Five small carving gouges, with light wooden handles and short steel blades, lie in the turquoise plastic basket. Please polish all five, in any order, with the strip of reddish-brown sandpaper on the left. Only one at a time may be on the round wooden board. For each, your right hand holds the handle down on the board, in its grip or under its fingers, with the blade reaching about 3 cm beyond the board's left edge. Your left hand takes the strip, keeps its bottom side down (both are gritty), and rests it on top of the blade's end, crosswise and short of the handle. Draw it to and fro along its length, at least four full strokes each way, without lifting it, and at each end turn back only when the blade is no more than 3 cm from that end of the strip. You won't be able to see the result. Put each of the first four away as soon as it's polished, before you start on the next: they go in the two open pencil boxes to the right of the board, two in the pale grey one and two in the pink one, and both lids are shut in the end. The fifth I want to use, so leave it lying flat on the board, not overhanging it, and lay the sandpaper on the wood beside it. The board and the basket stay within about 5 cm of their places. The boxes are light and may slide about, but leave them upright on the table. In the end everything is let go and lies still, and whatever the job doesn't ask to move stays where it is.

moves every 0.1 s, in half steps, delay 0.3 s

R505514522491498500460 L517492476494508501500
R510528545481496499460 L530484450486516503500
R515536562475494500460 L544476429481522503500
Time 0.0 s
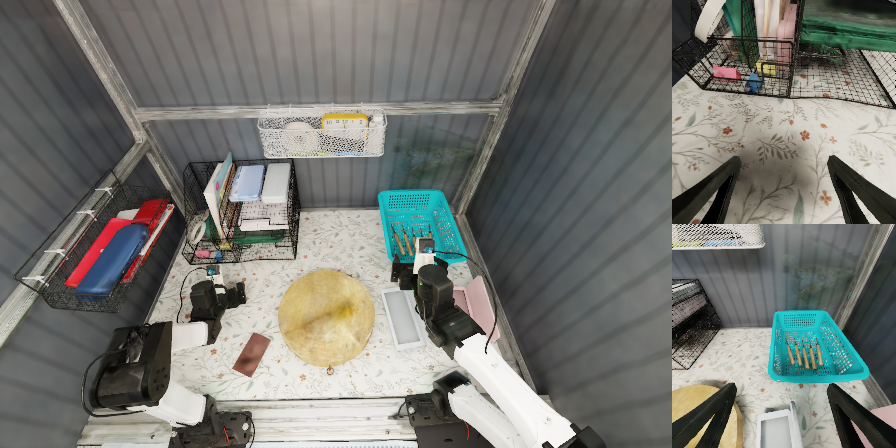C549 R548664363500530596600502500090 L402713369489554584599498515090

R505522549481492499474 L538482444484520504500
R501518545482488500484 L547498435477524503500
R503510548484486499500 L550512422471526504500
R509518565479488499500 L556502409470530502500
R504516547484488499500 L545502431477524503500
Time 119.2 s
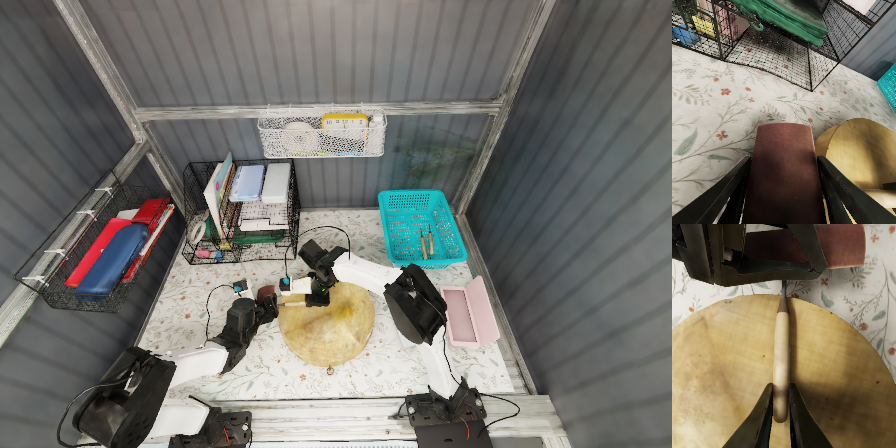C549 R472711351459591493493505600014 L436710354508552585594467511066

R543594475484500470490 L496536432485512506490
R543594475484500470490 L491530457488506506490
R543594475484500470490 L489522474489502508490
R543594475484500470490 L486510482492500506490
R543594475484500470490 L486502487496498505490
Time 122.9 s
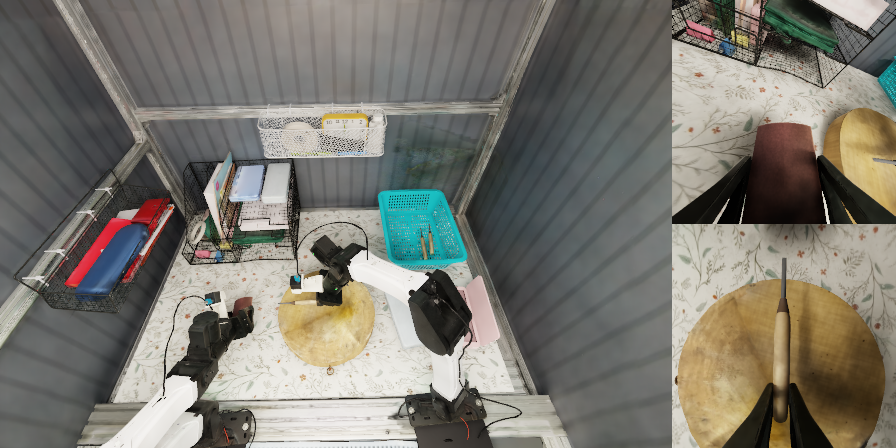C549 R483702347459591495497504600014 L421705343508554584595469511066

R579502508506544495490
R579500513509544495490
R577504509506542495490
R579504508508544494490
R581504507508544494490
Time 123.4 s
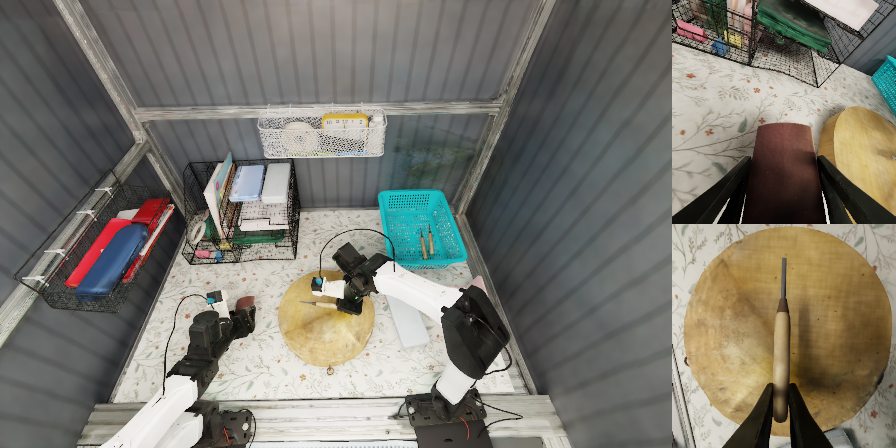C549 R499701343463593504518503598014 L423704343511553584594468508066

R580506506505542493490
R583504508505544493490
R586506505505544493490
R584510501504542491490
R587508497503542489490
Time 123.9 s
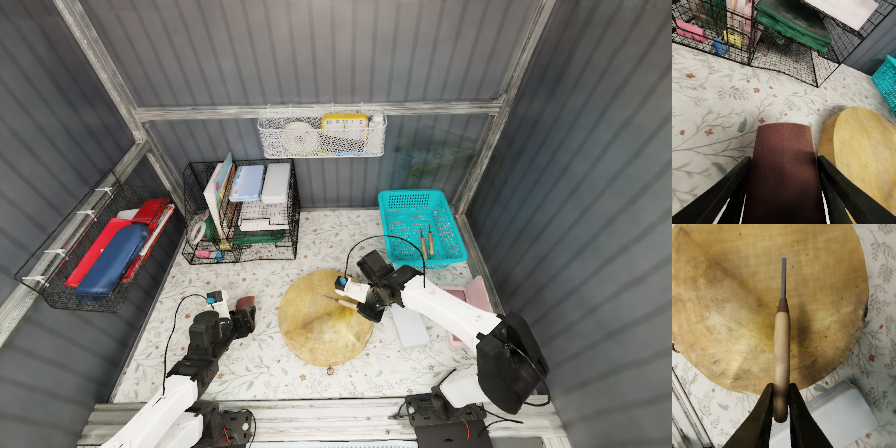C549 R515700341468593516541498591014 L423704343511553584595468508066

R590508496503544489490
R588510495502542490490
R591510493502542490490
R593508492500542491490
R588510492499540489490
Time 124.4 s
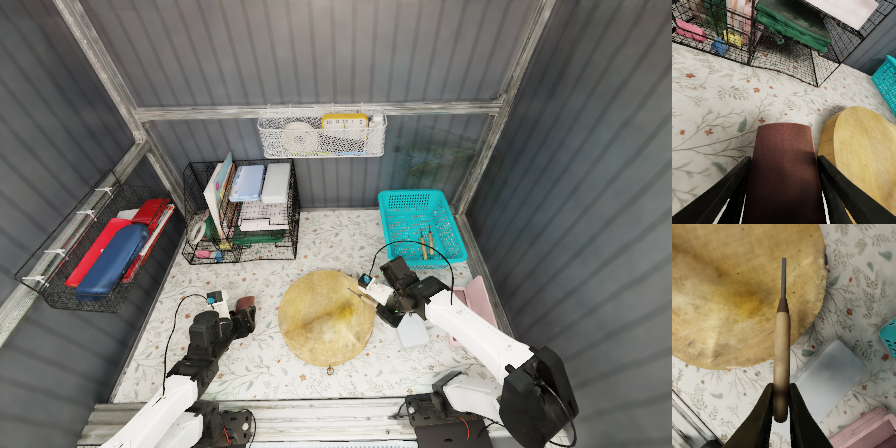C549 R530699339475593527561493579014 L423704343511554584595468508066

R589510489499540489490
R592510486499542489490
R587510486499540489490
R590510487499540489490
R592510486500540491490
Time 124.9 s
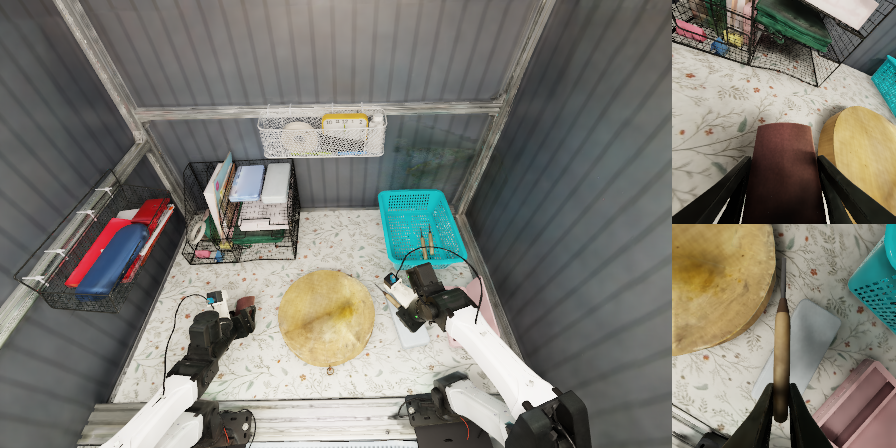C549 R546699337485593534578490562014 L423704343511554584595468508066

R587512486498536492490
R586516487498536492490
R587520489497534490490
R579524490497532490490
R579528492500532491490
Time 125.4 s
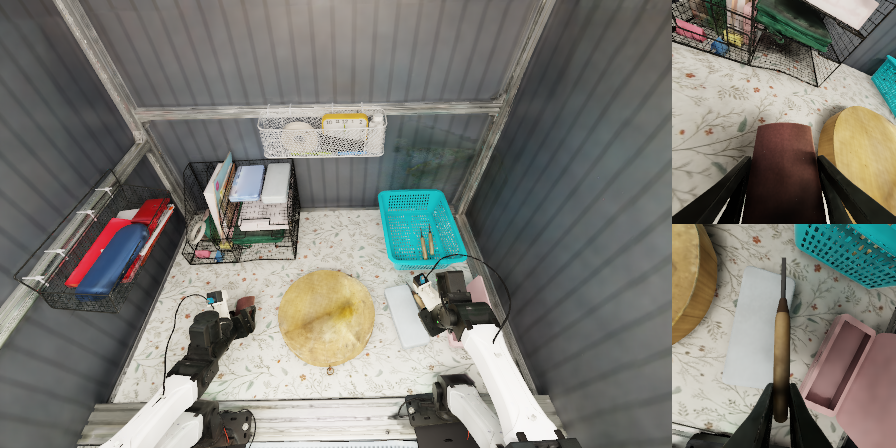C549 R563699334498592539591486538014 L423704343511554584594468508066

R577530500504530491490
R578528502504530491490
R553518511504520491490
R546514514505516493490
R543518513505516493490
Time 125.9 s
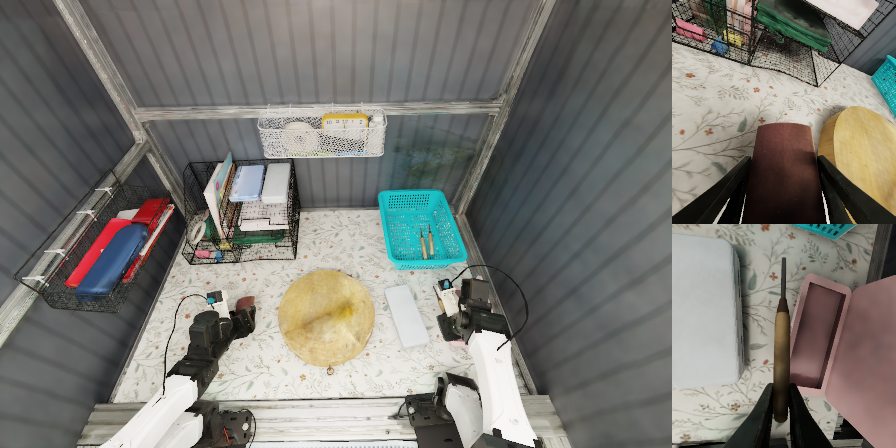C549 R578704330510592537597483516014 L423704343511554584594468508066

R545522508503518494490
R540520508502516495490
R537516510502512495490
R534514509502512495490
R533514507502512495490
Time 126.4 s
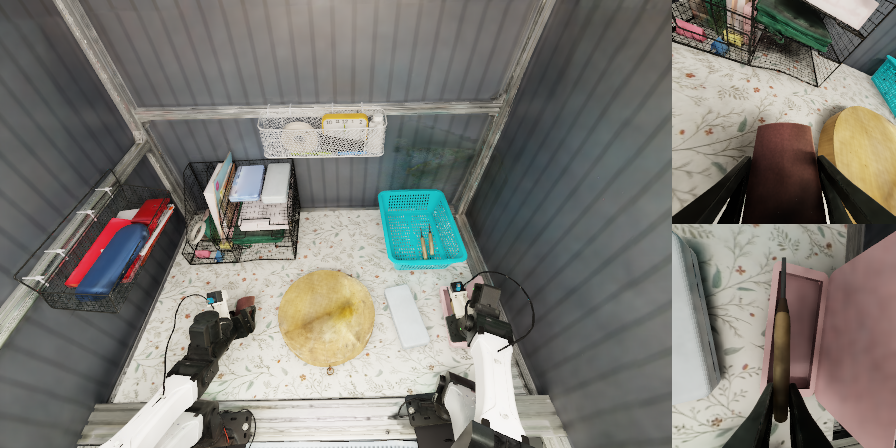C549 R585706330516591539598481505014 L423704343511554584594468508066

R531514507502512495490
R531514507502512495490
R528512506500510496490
R523510506500508496490
R519508506500506496490
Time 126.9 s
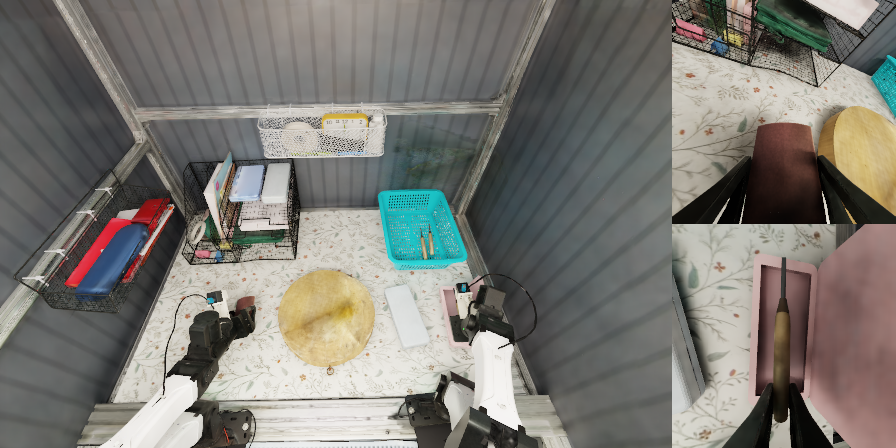C549 R589709330519591538598480499014 L423704343511554584594468508066

R515506503498504496490
R515508503498504496490
R515506503498506496490
R513504502498504496490
R509502500
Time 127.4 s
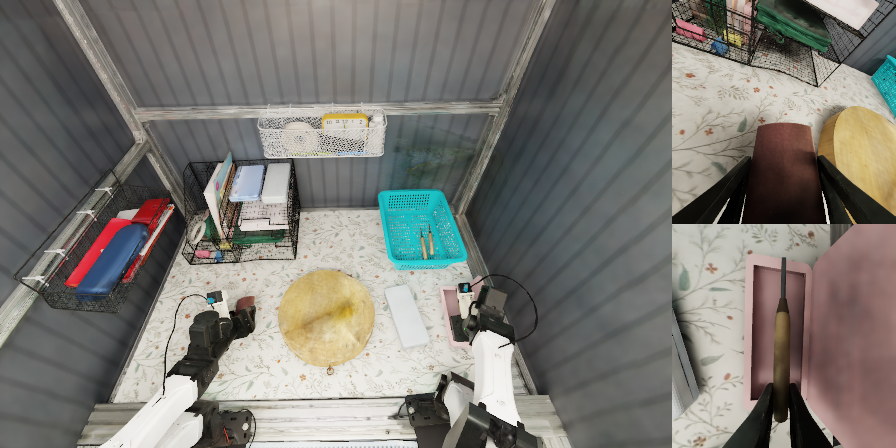C549 R590709331520590538598480497014 L423704343511554584594468508066

R506502499
hold
hold
hold
hold
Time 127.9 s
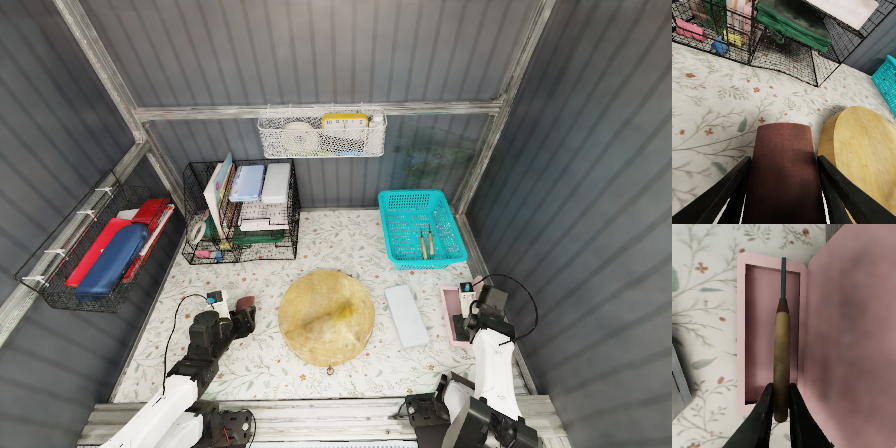C549 R592710331521590538598479496014 L423704343511554584594468508066

hold
R504512498503500494490
R508522498507498487490
R511528499508498489490
R513520507509498491490
R516514514510498493490
R515516515508498494490
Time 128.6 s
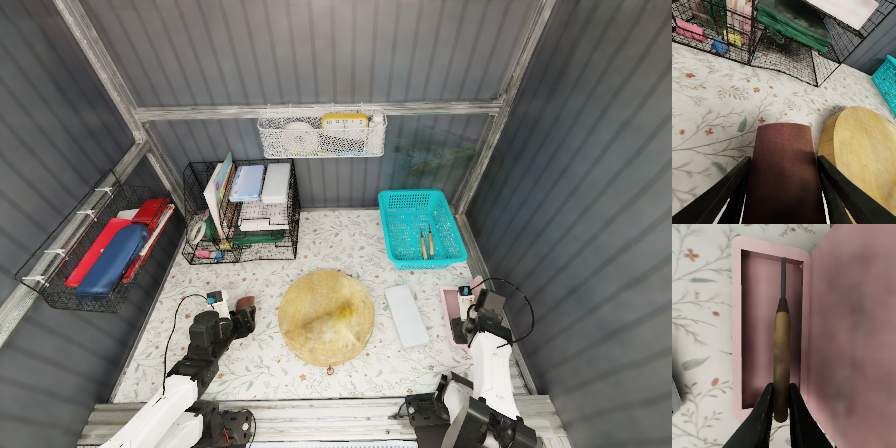C549 R591714329523590537597477496014 L423704343511554584594468508066

R511520512504498495490
R510520511
R508510511505498497490
R508500511505498497490
R506494511505498497514
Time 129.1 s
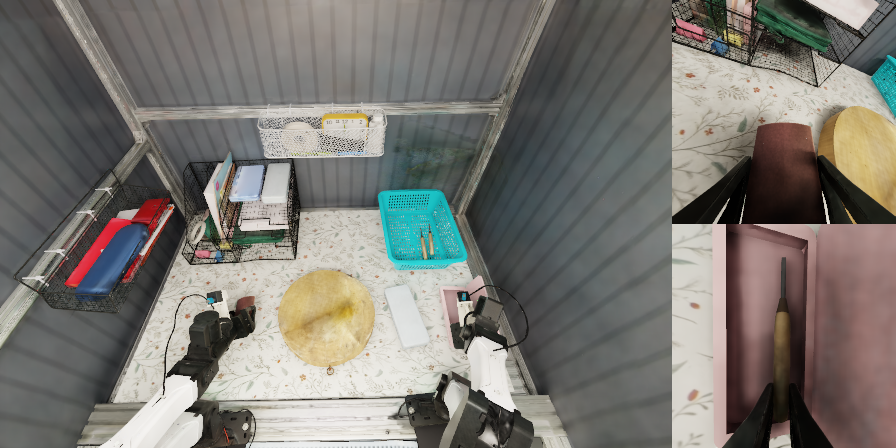C549 R593720329525589538597474496014 L423704343511554584594468508066

R502496508504500498512
R501496506502500499510
R499498503
hold
hold
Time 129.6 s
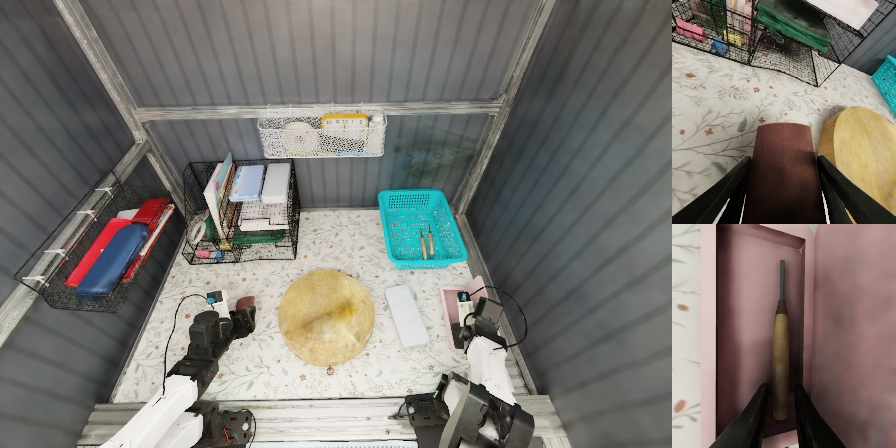C549 R594721330527588539596473496025 L423704343511554584594468508066

R493468504
R488440502
R481404508501500502500
R478384509500502504500
R470380511494504510500
R463382508488506515500
R464414526484506517500
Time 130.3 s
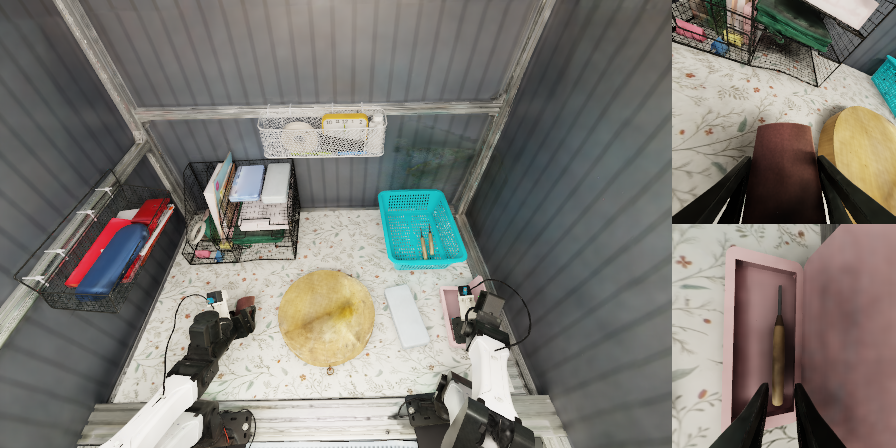C549 R593711333527586543596472496025 L423704343511554584594468508066

R469448539483508516500
R472480546483508516500
R483490527488510511500
R489482540495510507500
R489480557498508505500
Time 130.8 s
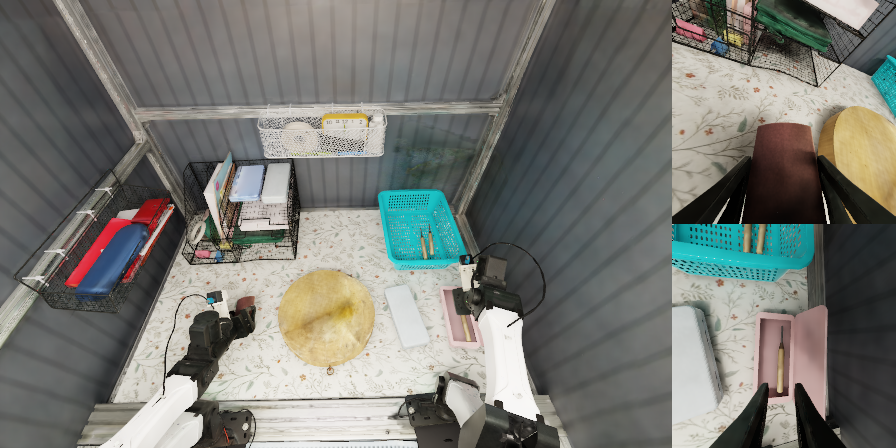C549 R588690343521589542598478498025 L423704343511554584594468508066

R485486580497506506500
R490490562498506505500
R490486564500506504500
R490482571500506504500
R487482588501504506500
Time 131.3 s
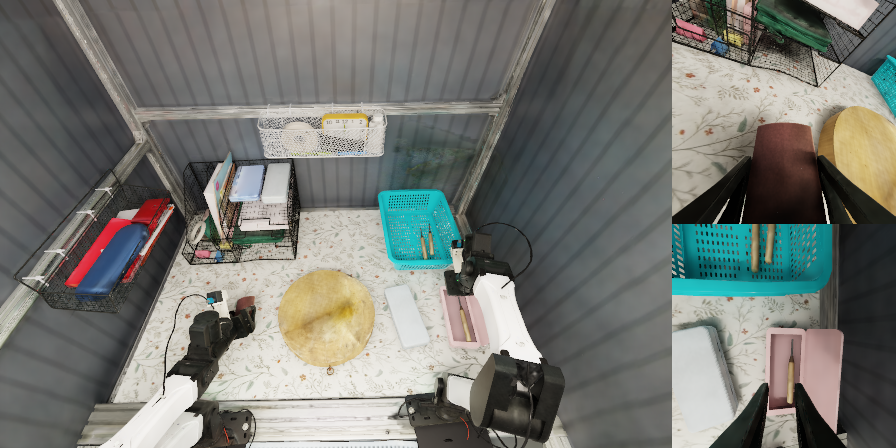C549 R585690354516592535599484498025 L423704343511554584594468508066

R489488565498504505500
R486492559498504505500
R482492566497504506500
R479492581497504508500
R482496561497502506500
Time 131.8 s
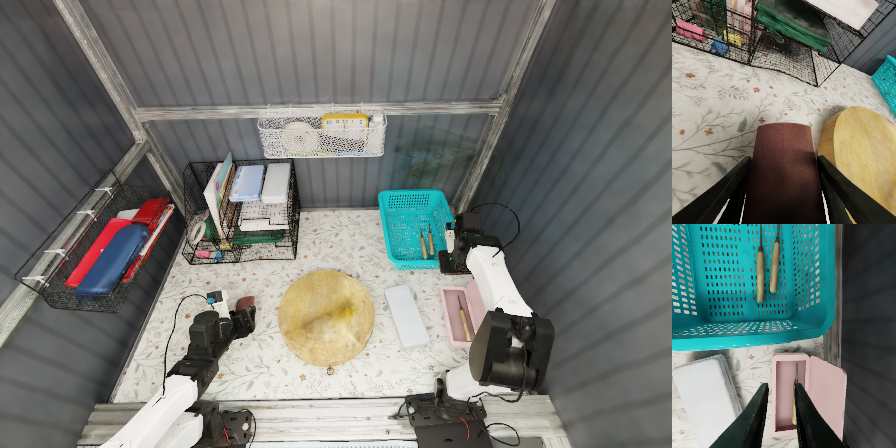C549 R583689369514593535599486496025 L423704343511554584594468508066

R481502555496502509500
R481506559494502510500
R477508577494502510500
R478510557493502508500
R479530542492502511500
